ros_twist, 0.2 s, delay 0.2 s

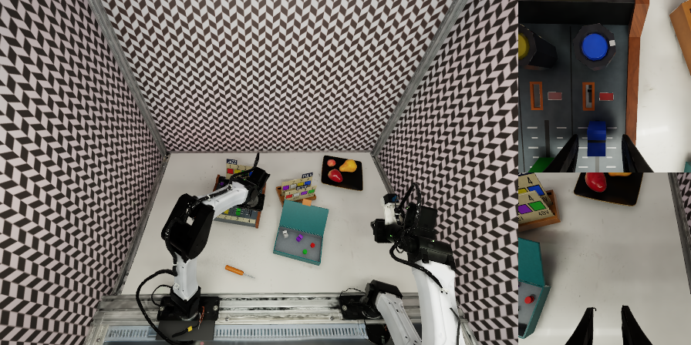R 215 -334 187, 65 0 -76, 0 -100 0, 24. L 373 94 64, 34 -6 -94, -18 -98 0, 39. Camera -123 71 879, 64 0 -77, -1 -100 0

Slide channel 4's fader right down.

right_twist: {linear: {x: 0.000, y: 0.000, z: 0.000}, angular: {x: 0.00, y: 0.00, z: 0.00}}
right_gripper: {position: 0.025}
left_twist: {linear: {x: -0.001, y: -0.006, z: 0.003}, angular: {x: 0.00, y: 0.00, z: 0.00}}
left_gripper: {position: 0.039}
